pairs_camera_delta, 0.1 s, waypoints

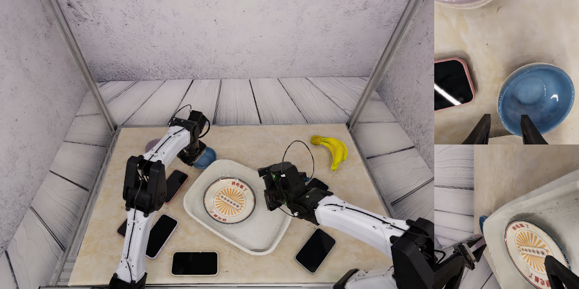R 162 131 871, -28 -10 95, 27 95 18, 86. L -96 61 1029, -1 45 89, 63 -69 36, 33. Camera 885, -2 -66 -75

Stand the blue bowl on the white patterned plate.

R: position x=+1 y=+10 z=+6 rotation rx=-2.0 ry=+0.5 rz=-1.2 grip=+1 | L: position x=-1 y=+2 z=+1 rotation rx=-0.1 ry=-0.4 rz=+0.2 grip=-1
